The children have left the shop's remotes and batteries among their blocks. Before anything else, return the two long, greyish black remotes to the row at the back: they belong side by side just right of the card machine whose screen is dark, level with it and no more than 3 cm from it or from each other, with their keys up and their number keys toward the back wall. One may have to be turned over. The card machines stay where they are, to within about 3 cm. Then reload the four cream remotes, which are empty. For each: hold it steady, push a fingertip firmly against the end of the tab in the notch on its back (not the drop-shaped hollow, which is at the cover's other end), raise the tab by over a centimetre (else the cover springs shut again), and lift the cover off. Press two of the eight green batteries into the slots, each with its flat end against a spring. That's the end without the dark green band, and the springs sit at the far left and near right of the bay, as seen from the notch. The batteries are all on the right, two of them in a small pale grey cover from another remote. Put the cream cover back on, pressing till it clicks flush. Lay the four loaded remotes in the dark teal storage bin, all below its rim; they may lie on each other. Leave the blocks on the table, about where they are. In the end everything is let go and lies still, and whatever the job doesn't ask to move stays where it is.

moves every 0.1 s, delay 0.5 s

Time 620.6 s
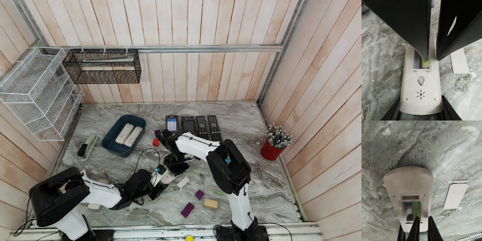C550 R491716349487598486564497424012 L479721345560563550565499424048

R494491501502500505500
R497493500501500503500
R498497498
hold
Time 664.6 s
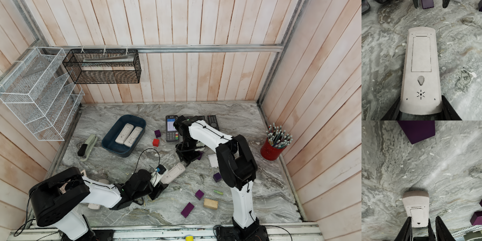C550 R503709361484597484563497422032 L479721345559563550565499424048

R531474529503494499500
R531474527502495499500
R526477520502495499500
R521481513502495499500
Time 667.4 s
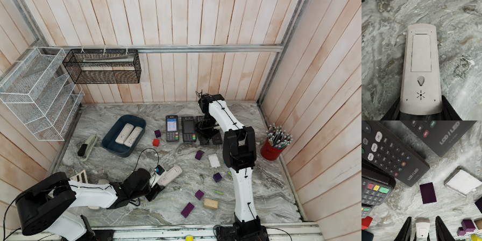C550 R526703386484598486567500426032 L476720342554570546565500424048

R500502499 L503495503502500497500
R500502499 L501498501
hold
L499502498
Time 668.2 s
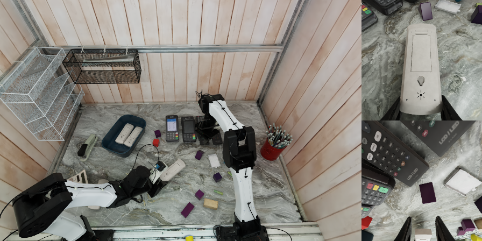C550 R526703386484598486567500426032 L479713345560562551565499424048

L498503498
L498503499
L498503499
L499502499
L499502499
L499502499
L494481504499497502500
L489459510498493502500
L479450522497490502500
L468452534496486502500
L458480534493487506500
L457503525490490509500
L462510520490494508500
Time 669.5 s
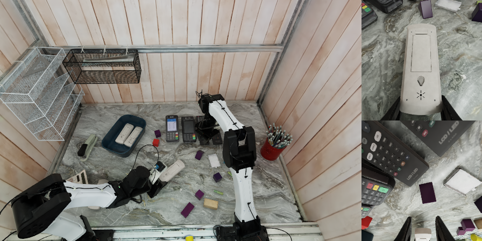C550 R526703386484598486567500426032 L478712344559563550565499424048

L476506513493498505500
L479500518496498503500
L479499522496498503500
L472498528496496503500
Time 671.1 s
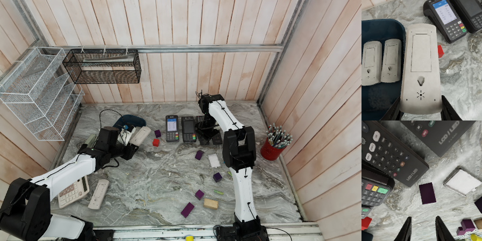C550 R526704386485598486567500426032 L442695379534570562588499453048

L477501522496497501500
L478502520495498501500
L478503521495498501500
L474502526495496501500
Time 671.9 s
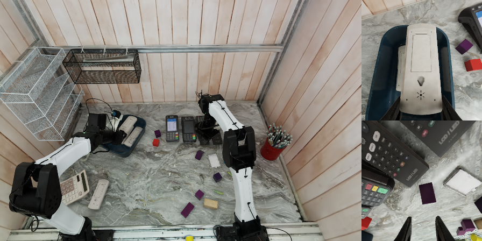C550 R526704386485598486567500426032 L425693395524573564594500465048

L497532502497501500500
L497535501
L498532501
L499521503
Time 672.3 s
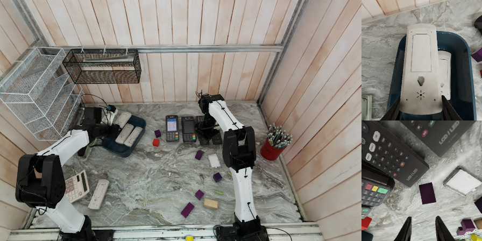C550 R526704386485598486567500426032 L418694402520574564595500469048

L499516504
L499514504
L499517502
L499519501
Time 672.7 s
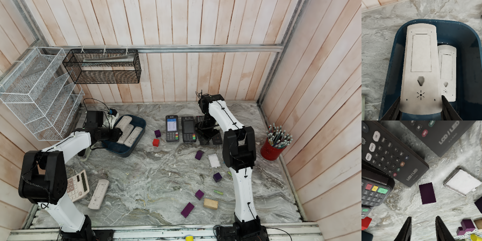C550 R526704386485598486567500426032 L418701401520576562595499470048

L499519500
L499519500
L499518500
L499515500
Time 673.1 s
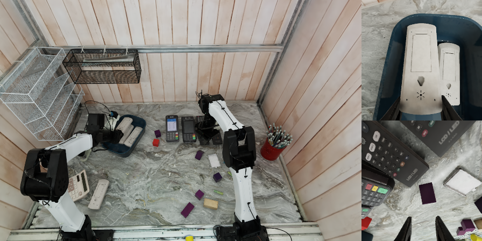C550 R526704386485598486567500426032 L418705402520575563595500470048

L499512500
L499510500
L499510500
L499509499
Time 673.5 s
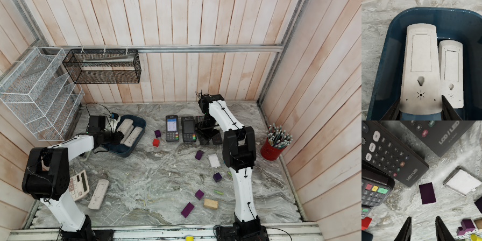C550 R526704386485598486567500426032 L418708402520575563595500470048

L500506499
hold
hold
hold
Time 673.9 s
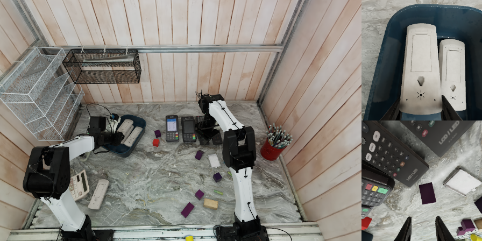C550 R526704386485598486567500426032 L418709402520575563595500470048

hold
hold
hold
L500500500500500500514
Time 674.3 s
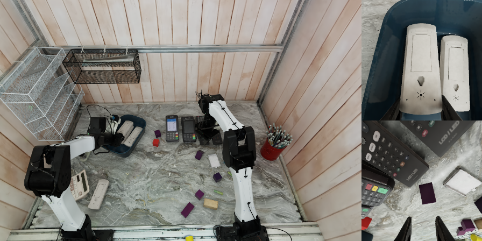C550 R526704386485598486567500426032 L417711402521576561595499469048

L500500500500500500507
hold
hold
hold
hold
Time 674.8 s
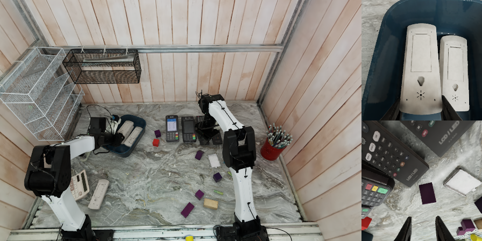C550 R526704386485598486567500426032 L417711402521576561595499469050

hold
L506478500
L513455501
L512451500498499501500
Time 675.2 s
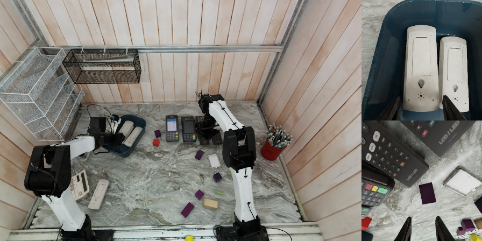C550 R526704386485598486567500426032 L418711402521576562595499468056

L509453497
L500468477494497502500
L493483460489495503500
L493489462489496503500
L492491458490495503500
L491497453489495503500
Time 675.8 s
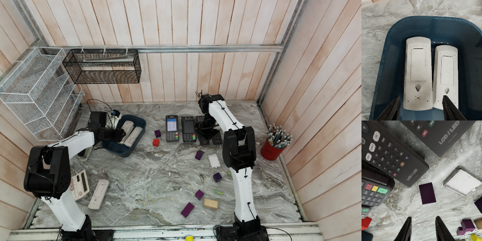C550 R526704386485598486567500426032 L420703404522576561594499467056

L490501446487495504500
L491499456489495503500
L491497456490495503500
L490499453489495504500
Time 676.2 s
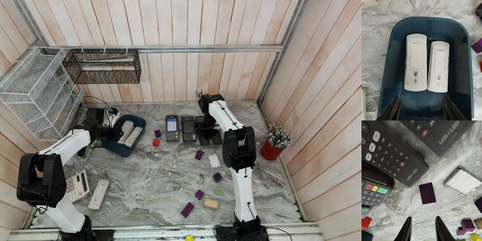C550 R526704386485598486567500426032 L419696397520580557595499469056

L488500446487495504500
L490499456489495504500
L489499455489495504500
L487501451488495504500
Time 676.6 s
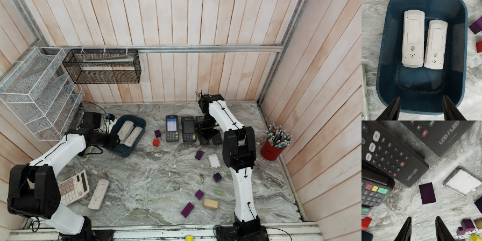C550 R526704386485598486567500426032 L418696385517585550596497471056

L486502444487494504500
L487500453489495504500
L488502453489495504500
L487505450487495504500
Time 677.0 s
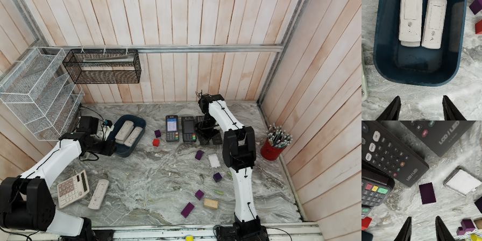C550 R526704386485598486567500426032 L416695373515589542596497473056

L486507443485494505500
L488504453488495505500
L489512456487495505500
L489521459487495505500
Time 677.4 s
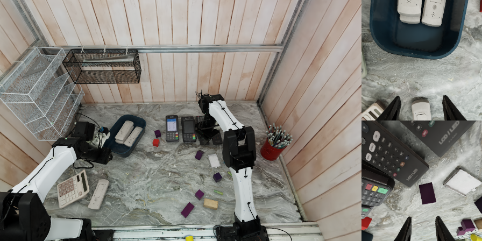C550 R526704386485598486567500426032 L414695362512593535597497476056

L490524462487495504500
L491523470489495504500
L493518480493495504500
L493518485495496504500
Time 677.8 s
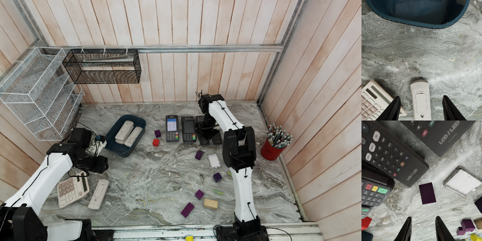C550 R526704386485598486567500426032 L411696350509596527598497479056

L494516489496496504500
L495514492496497503500
L495512493497497503500
L495511492496497503500
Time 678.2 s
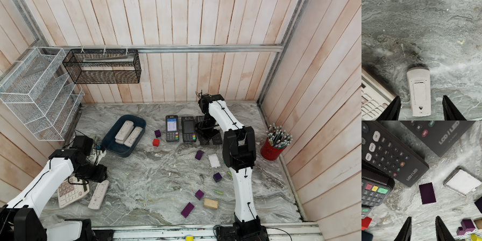C550 R526704386485598486567500426032 L410704341507599516598496481056

L495511492496497503500
L495511492496497503500
L495510491496498503500
L495507491497498503500
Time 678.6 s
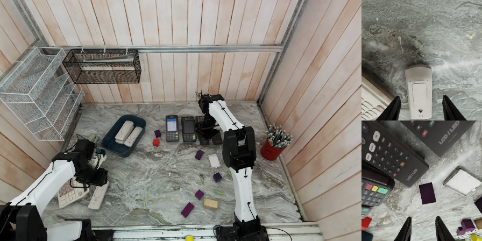C550 R526704386485598486567500426032 L409708339506599513598497483056

L495504492497498503500
L495503493497498503500
L495503492497498503500
L495502492497498503500
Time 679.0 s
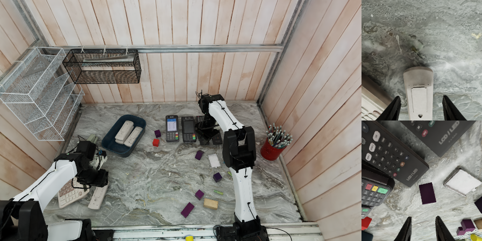C550 R526704386485598486567500426032 L409711339505599511599496484056

L495502492497498503500
L496502492497498503500
L497501493498499502500
L499500495
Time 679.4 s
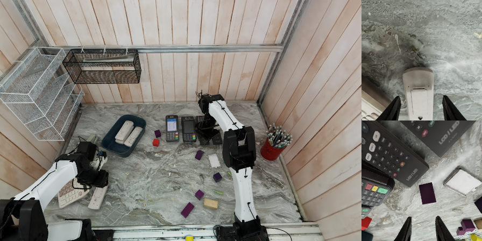C550 R526704386485598486567500426032 L409712339505599511599497484056

L500499497
L501499498
hold
hold
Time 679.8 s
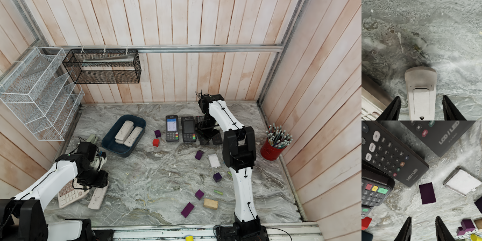C550 R526704386485598486567500426032 L408713338503599510599499485056

hold
hold
hold
hold
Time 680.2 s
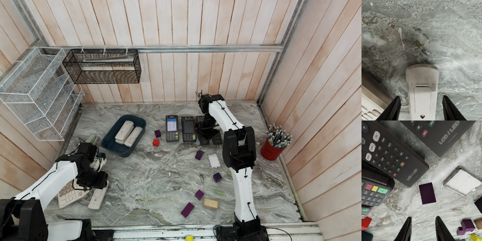C550 R526704386485598486567500426032 L408713337502600509599499486056

L500507500500500500505
L500512499500500499505
L500515500
L501513503
L501509506
L501509507
